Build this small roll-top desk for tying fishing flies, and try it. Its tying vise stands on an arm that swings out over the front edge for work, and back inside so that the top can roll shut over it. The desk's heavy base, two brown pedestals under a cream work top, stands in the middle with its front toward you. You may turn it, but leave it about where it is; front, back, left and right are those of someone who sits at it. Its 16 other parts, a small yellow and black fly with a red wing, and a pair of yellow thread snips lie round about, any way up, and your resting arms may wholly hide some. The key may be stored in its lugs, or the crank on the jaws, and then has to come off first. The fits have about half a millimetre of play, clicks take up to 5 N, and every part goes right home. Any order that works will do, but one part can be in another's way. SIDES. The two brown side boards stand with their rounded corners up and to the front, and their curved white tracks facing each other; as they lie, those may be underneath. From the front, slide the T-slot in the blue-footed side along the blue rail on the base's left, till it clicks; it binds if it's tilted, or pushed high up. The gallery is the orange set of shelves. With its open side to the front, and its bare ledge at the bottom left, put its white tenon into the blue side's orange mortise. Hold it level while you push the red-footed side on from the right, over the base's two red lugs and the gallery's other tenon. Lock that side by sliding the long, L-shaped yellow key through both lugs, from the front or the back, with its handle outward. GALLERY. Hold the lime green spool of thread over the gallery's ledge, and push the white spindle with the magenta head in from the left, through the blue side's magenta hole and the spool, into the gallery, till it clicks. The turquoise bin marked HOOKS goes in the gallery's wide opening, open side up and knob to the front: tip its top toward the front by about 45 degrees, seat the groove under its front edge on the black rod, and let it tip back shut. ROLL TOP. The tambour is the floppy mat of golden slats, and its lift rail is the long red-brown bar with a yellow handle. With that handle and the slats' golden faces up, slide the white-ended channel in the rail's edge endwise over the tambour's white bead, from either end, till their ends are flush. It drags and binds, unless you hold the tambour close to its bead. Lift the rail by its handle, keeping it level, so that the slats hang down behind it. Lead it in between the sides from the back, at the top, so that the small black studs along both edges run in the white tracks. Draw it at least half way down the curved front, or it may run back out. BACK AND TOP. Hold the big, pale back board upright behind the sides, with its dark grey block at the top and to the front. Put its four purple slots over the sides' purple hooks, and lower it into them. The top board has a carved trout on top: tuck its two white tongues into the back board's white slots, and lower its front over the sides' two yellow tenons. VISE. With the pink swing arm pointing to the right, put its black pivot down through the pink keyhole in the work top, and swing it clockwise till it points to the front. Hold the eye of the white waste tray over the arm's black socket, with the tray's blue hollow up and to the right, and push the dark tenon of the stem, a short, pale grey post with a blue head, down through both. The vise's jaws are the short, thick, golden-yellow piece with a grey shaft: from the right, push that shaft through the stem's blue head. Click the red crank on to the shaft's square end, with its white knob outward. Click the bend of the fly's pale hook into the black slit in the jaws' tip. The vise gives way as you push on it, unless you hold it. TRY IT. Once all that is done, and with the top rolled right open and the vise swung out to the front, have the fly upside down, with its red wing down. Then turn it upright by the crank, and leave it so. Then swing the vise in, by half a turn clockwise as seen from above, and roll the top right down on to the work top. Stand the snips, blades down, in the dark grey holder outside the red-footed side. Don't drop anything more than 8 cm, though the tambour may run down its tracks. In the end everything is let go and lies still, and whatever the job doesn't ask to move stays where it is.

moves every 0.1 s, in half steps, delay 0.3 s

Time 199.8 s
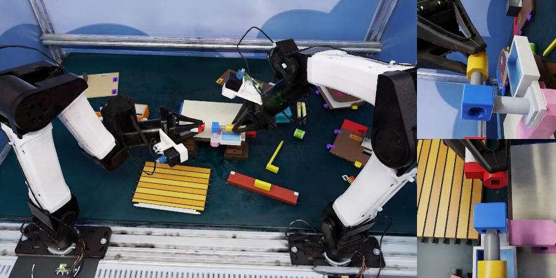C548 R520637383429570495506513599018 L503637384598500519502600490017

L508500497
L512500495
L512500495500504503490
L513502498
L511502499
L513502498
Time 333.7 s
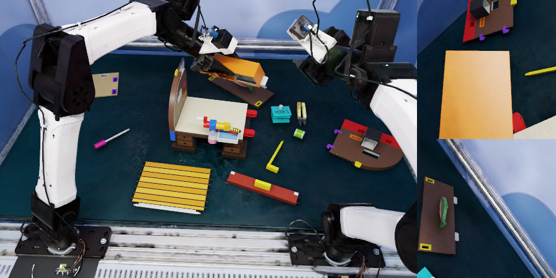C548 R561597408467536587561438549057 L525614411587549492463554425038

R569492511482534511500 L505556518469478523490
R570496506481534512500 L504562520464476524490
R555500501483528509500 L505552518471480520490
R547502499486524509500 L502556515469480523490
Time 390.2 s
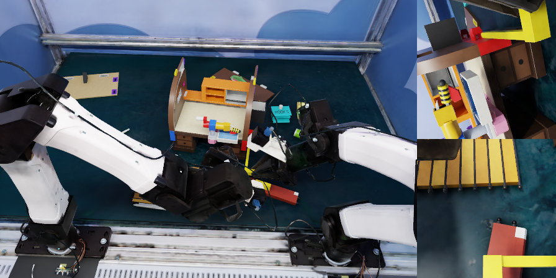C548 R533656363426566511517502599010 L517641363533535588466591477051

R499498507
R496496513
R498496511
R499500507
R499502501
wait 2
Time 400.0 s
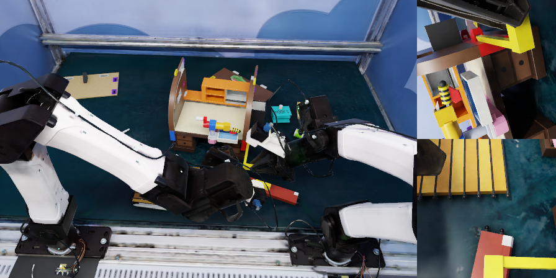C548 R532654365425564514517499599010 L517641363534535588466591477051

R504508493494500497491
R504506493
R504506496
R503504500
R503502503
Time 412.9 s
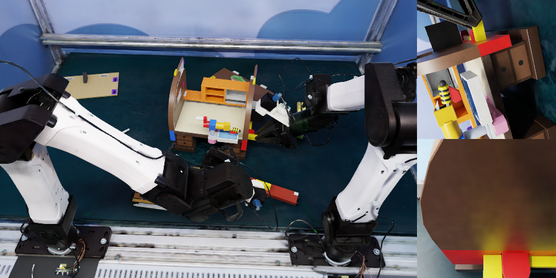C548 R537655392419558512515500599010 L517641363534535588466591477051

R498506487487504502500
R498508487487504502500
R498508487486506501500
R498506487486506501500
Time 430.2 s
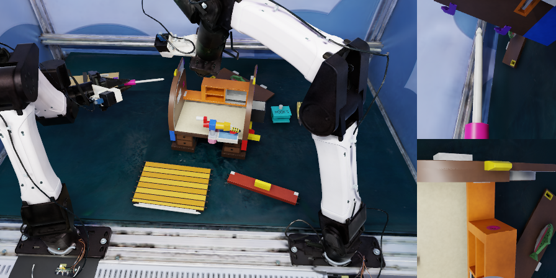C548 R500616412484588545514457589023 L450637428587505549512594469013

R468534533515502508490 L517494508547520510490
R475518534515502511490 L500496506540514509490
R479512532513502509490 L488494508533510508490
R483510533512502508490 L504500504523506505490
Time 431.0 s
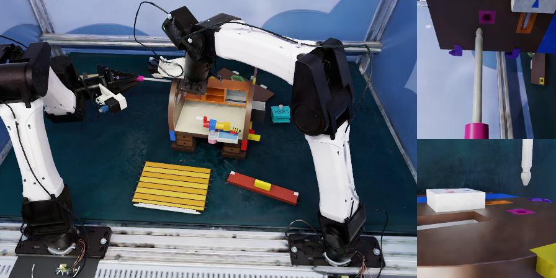C548 R492633417484586548513454588023 L456634429594498535502600500013

R502508537507500504490 L495510509
R502508534506500503490 L495510509
R499506528506500503490 L495510509
R496504529504500504490 L495510509
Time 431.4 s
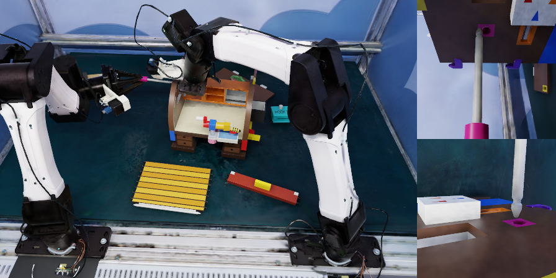C548 R492635419483586549514453587023 L459634428595498532502600502013

R497502530506500505490 L495510509
R499500531506500505490 L497506506
R497496527507498507490 L499500504
R495494523506498505490
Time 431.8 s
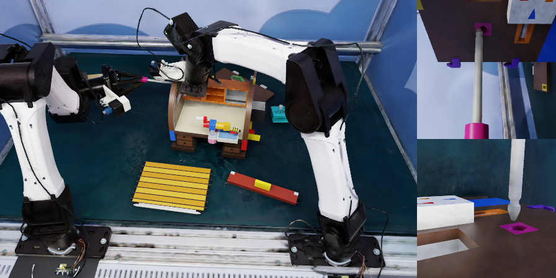C548 R493638421485586548514453587023 L459635428595498532501600503013

R494494516506498505490
R495492514504498504490
R495492514504498504490
R495492514504498504490
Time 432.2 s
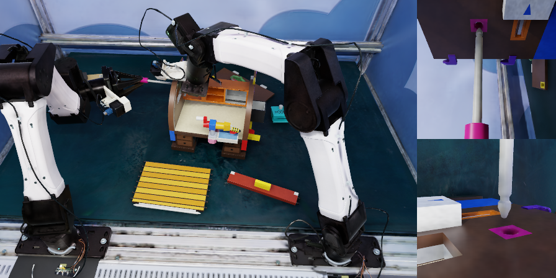C548 R493639423484586549514453587023 L459635428594498533501600503013

R496492513504498504490
R496492510
R497494506
R496496502
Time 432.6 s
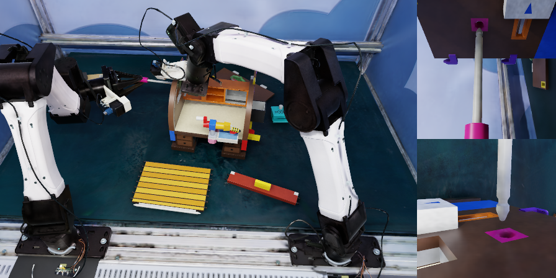C548 R493639424484585550514452587023 L459635429594498533501600503013

hold
hold
hold
L501502501
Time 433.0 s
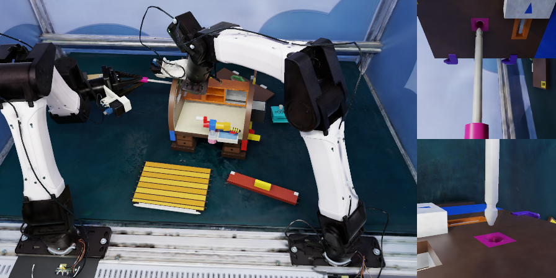C548 R493638425482584551514451586023 L459635429594498533501600503013

L506502503499498499490
L509502502
L507502501
L511504499
L513506498
L511504497
L512506495
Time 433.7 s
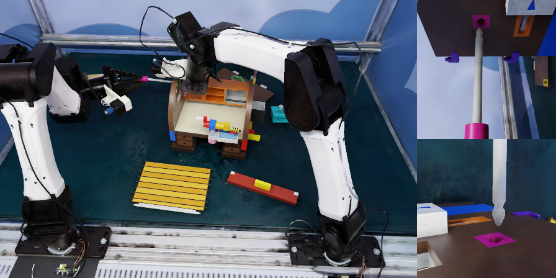C548 R493638425482584551514451586023 L459635429594497534501600504013

L512506495
L512506495
L512506492
L512506492
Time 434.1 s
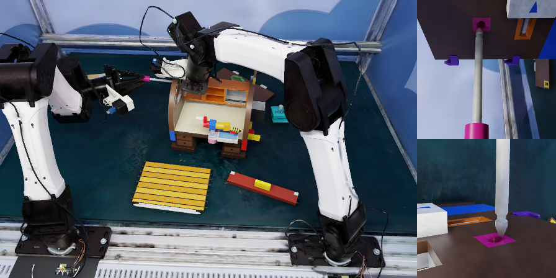C548 R493638425482584551514451586023 L461635429594497534501600504013

L515506492
L518506492
L519504491
L521504492
L521504492
L519502493
L519502493
L519502493
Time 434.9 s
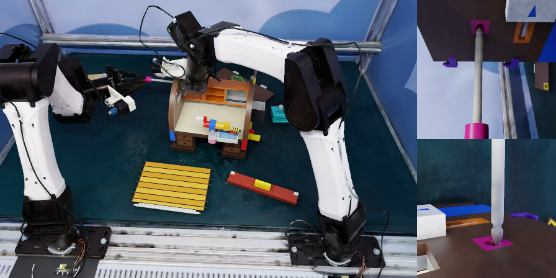C548 R492638425482584551514451586023 L462635429594497534501600504013

L515502495
hold
L489500501
L490500499
L492500500
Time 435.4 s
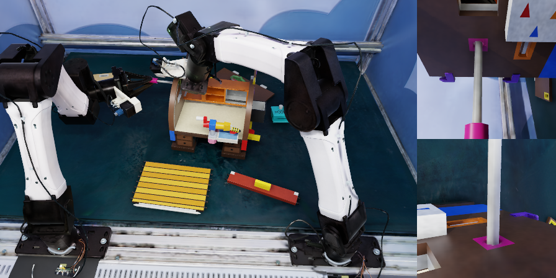C548 R492638425482584551514451586023 L466635428594497533502600504013

L493500499
L494500500
L494500500
L496500499
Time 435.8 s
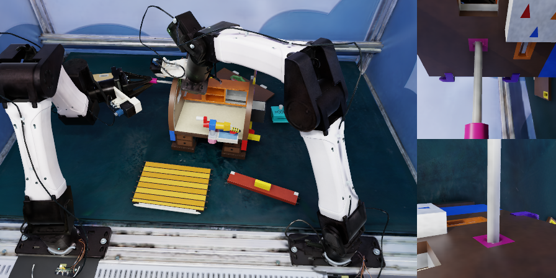C548 R493638425482584551514451586023 L466636428594497534502600503013

hold
hold
hold
hold
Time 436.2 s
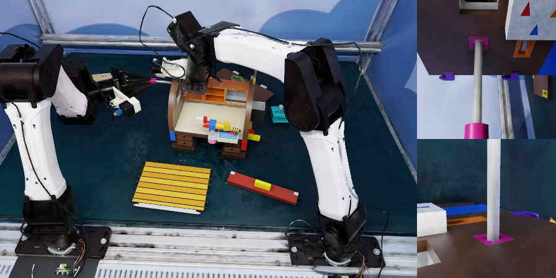C548 R493638425482584551514451586023 L465636428594497534502600503013

R500502500500502500490
R496502499
R497502500 L504500498
L508500500
L511500499
L514500499
L517500499500502500490
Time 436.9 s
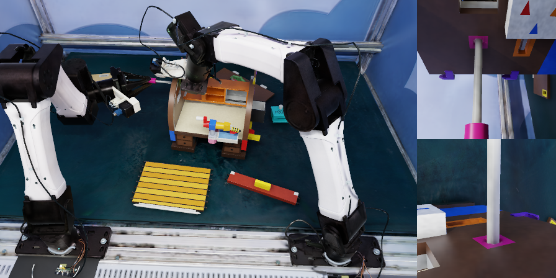C548 R492638425482584551514451586023 L465636428594498534502600503013

L518500500
L518500500
L523500499
L524500500
L525500499
L525500499
L525500499
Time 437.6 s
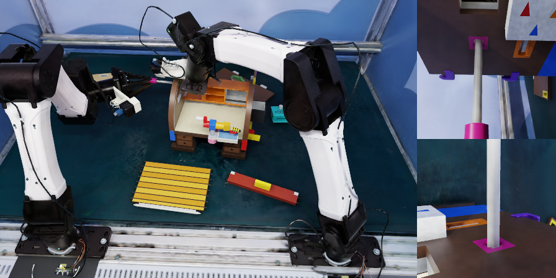C548 R492638425482584551515451586023 L466636428594498534502600503013

L527500497
L528500499
L523500499
L520500499
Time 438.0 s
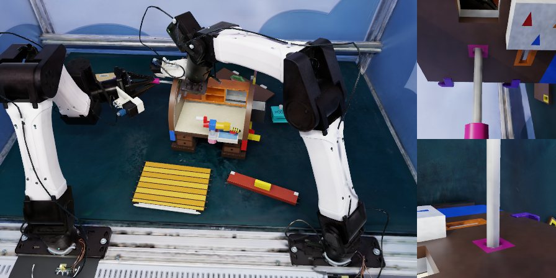C548 R492638425482584551515451586023 L468636428594498534502600503013

L520500499
L520500499
L520500499
L520500499
L518500500
R494500500 L516500501
R494500500 L513500501
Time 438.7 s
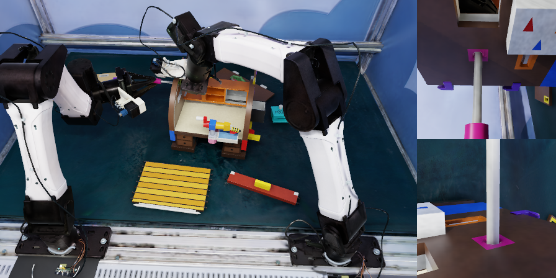C548 R493638425483584551515451586023 L469635427594498534501600503013

R494500500 L513500501
R494500500 L513500501
R494500500 L513500501
R494500500 L513502501
R494500500 L513500501
R494500500 L513500501
R494500500 L513500501
R494500500 L513502501
R494500500 L513500501
R496500502 L513500501
R496500502 L513500501
L508502500
L506502500500502500490
L504502498
L506502497
L511502497500504500490
L515502495
L518502495
L522502493
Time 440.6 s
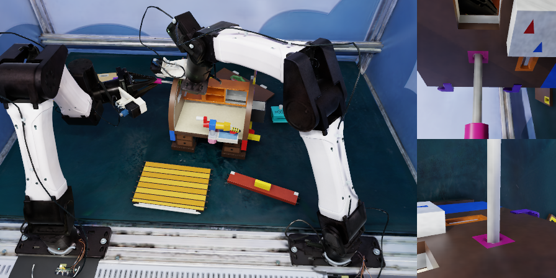C548 R493638425484584551515451586023 L469635427594498534501600503013

L525502493
L528502493
L528502493
L528502493
L524502495
R510502501
R513502501498504496490 L490502499
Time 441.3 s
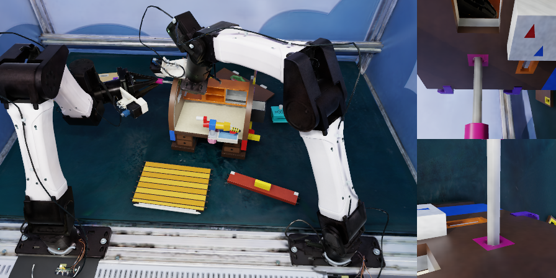C548 R492638425482584551515451586023 L471635427594498534501600503013

R513502501498504496490 L490502499
R511502499498504496490 L494502497
R510502498 L494502497
R510502498 L494502497
R510502498 L494502497
R510502498
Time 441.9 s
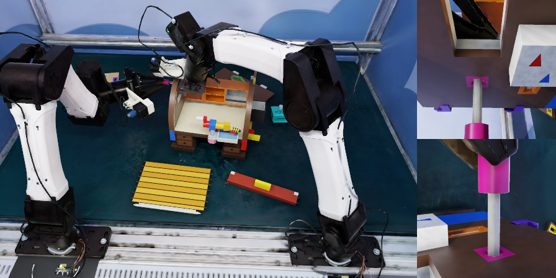C548 R491638425480584551515451586023 L474635427594498534501600503013

R508502497
R507502498
R506502497
R504502498
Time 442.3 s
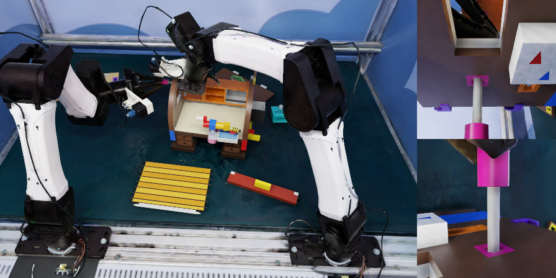C548 R491638425481584551516451586023 L474635427594498534501600503013

hold
L503502497
L503500497
hold
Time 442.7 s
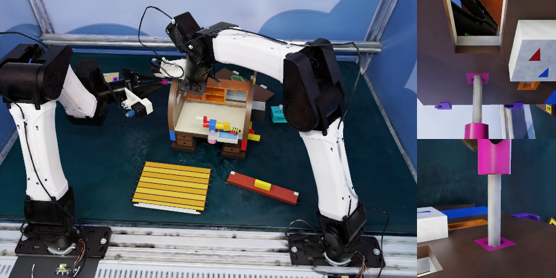C548 R492638425483584551516451586023 L473635427594498534501600503013

R499500499500498500514 L503502497
R499500499500498500514
R499500499500498500512
hold
R496498502
R496498502
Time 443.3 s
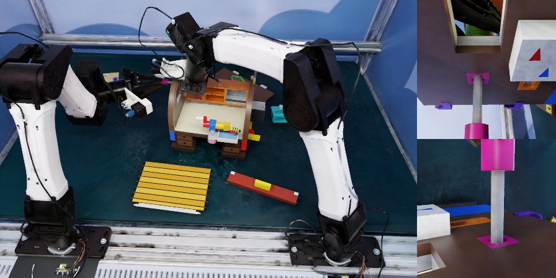C548 R492638425483584551515451586035 L473635427594498534501600503013

R496498502
R496498502
R496498502
R496498502
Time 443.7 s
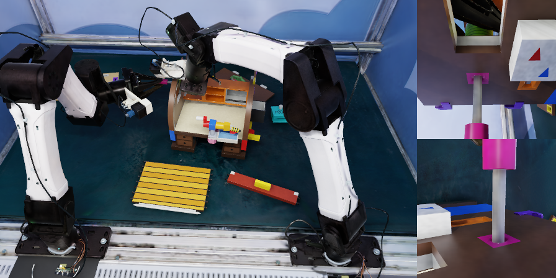C548 R492638425483585551515451586035 L473635427594498534501600504013

hold
hold
L499502504
L500500506
L499500504
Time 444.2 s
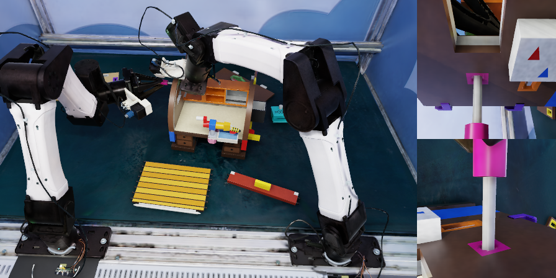C548 R492638425483584551515451586035 L474635426595497532501600504013

L497500506
L497502506
L499502504
L499500504
R506478484 L497502506
R510456468 L497502506
R527430470497502500500 L499500504
R538404475 L499500504
R540392485 L499500504
R549386496503506508500 L499500504
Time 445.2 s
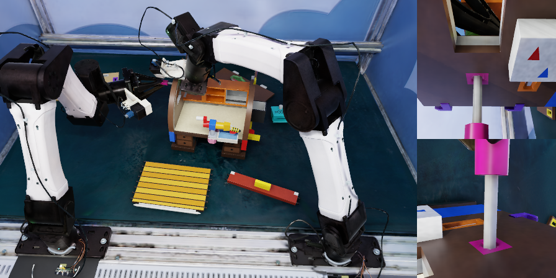C548 R493638424484585550514452587035 L474635426595498532501600504013

R562394503502508507500
R573400506497510506500
R557420500499506504500
R558428498496510507500
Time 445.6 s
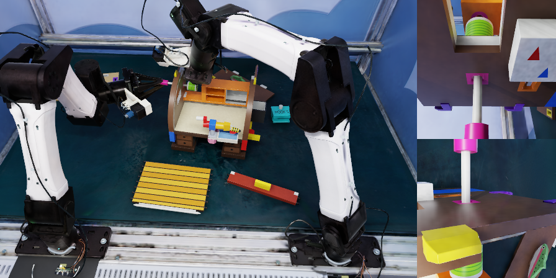C548 R497627423483585551517452586035 L474635426595498532501600504013

R566438498493512507500
R578430506493518510500
R563440505496516510500
R567460504494522513500
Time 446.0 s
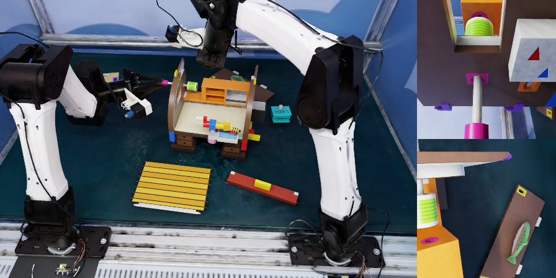C548 R507616426485585551523453585035 L474635426595498532501600503013

R571480502491528516500
R567482501491528519500
R581486503491536522500
R582492499493540523500
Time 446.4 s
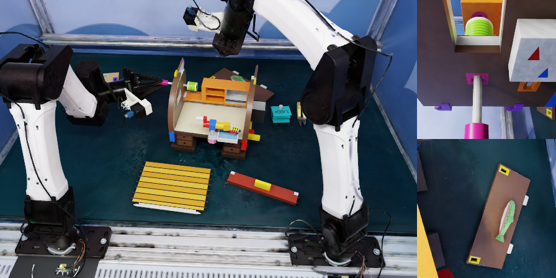C548 R516611430486585552532455583035 L474635426595498532501600503013

R559492494495532520500
R558494498500534524500
R560496503501538528500
R550492502503532524500
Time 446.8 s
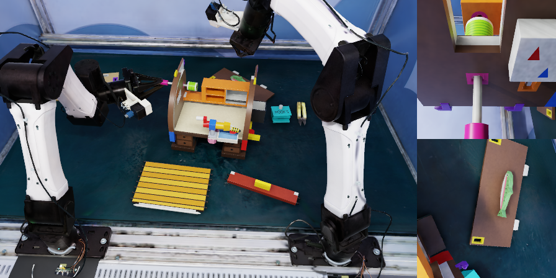C548 R529613432490587548549462578035 L474635426595498532501600503013

R558488507504536525500
R560492505506538527500
R545492498504532522500
R557490500505536524500
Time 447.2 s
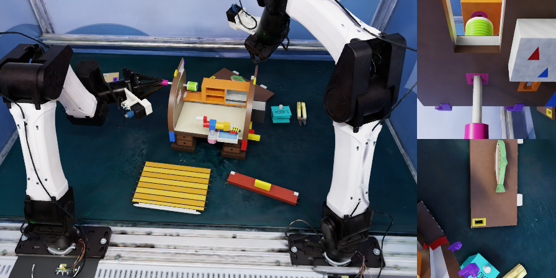C548 R539618433492588547565469570035 L474635426595498532501600503013

R559490500506540527500
R547488496504532522500
R558492496505536524500
R558496493507540525500
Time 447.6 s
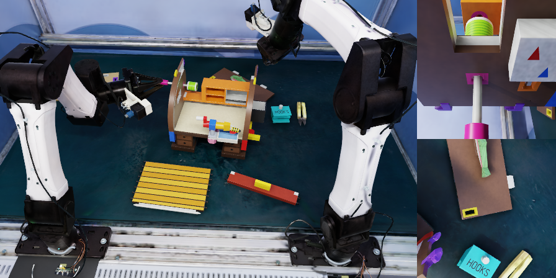C548 R548621433493588547578475558035 L474635426595498532501600503013

R543494491505532521500
R548498489507536522500
R546508488507538525500
R536508484505532521500
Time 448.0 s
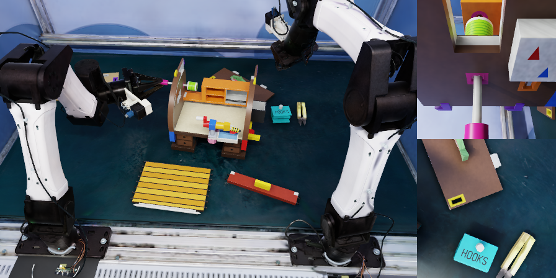C548 R560626431495589546590484540035 L474635426595498532501600503013

R528518484507532519500
R512528484509530519500
R510542474508530521500
R499544477511528518500 L503500500
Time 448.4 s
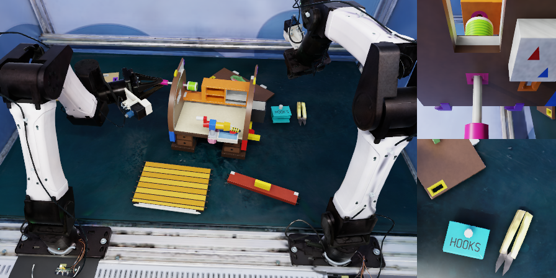C548 R567631429496589545596490527035 L474635426595498532501600503013

R491536489513524515500 L504500498
R484528497515520513500 L506500500
R485508505516514509500 L506500500
R483502507515510508500 L507500498
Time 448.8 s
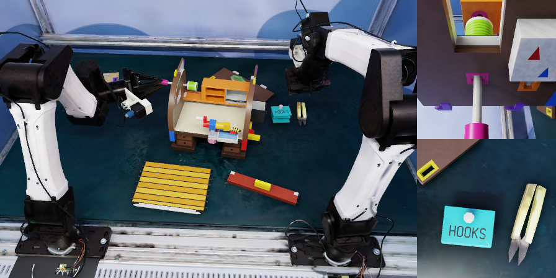C548 R568643423496590544599497515035 L474635426595498532501600503013

R483496507514508505500 L507500498
R486496504513508504500 L508500500
R486498501511506502500 L510500498
R492490503510506501500 L508500500
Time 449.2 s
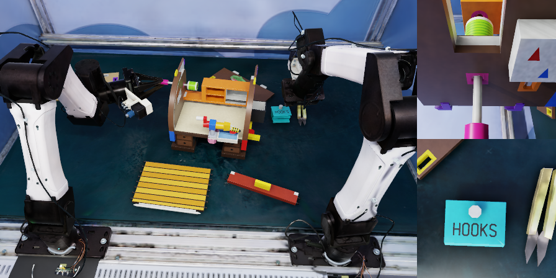C548 R566650421495589545600501509035 L474635426595498532501600503013

R494486503510506501500 L508500500
R494486503510506501500 L507500498
R493492502507504501500 L508500500
R493494499507504501500 L510500498
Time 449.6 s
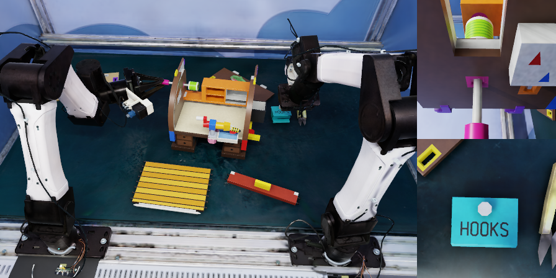C548 R564653420495589546600502508035 L474635426595498532501600503013

R493494502507504501500 L510500498
R494492500506504500500 L507500498
R497486503506504500500 L506500500
R499484504506504500500
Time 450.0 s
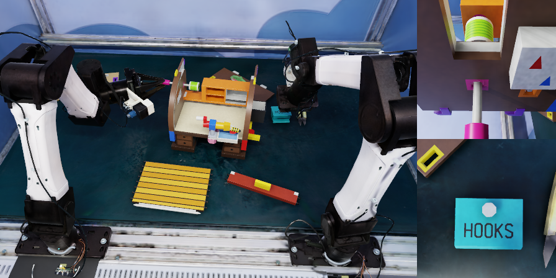C548 R563655420495588547600502507035 L475635426595498532502600503013

R500484503506504500500
R500484503506504500500
R500484503506504500500
R500486503506502500500
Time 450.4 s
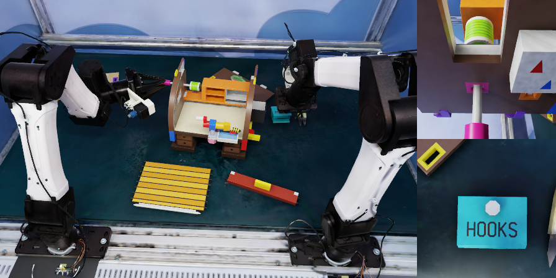C548 R562655420495588547600502507035 L476635426595498532502600503013

R500486503
R501492501
hold
hold
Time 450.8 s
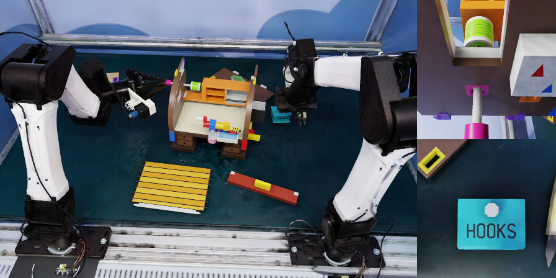C548 R562654420495587549600502506035 L476635426595497532502600503013

hold
hold
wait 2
L501502499
L506502497
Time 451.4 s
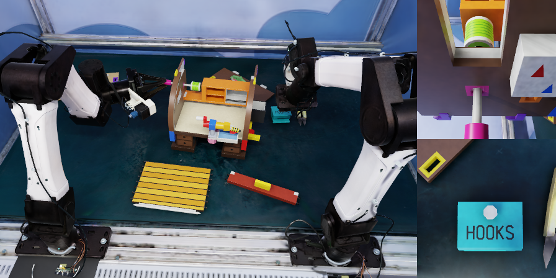C548 R563653420496587550600502506035 L476635426595498532501600504013

L507502495500498500490
L510502495
L511502494
L511502494
L511502494
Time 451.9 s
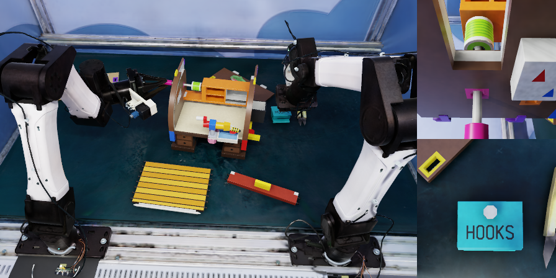C548 R563653420496587550600502506035 L477635426594498533501600503013

L511502494
L511502494
L512502492
L514502491
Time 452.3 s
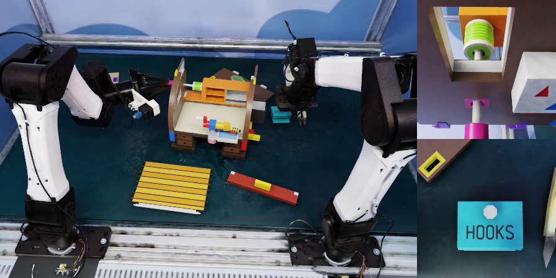C548 R563653420496587550600502506035 L478635425594498533501600503013

L515502492
L517502491
L514502491500506500490
L517502491
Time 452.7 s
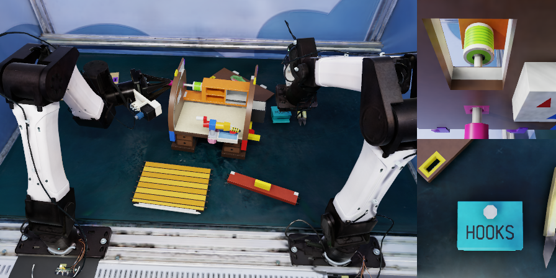C548 R563653420496587550600502506035 L480635425594498534501600504013

L518502489499506499490
L517502491499506499490
L514502491499506499490
L511502491497506500490
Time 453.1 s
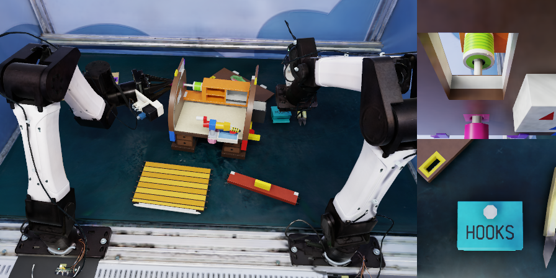C548 R563653420496587550600502506035 L481635425594498534501600504013

L508502491499506499490
L508502491499506499490
L508502491499506499490
L508502491
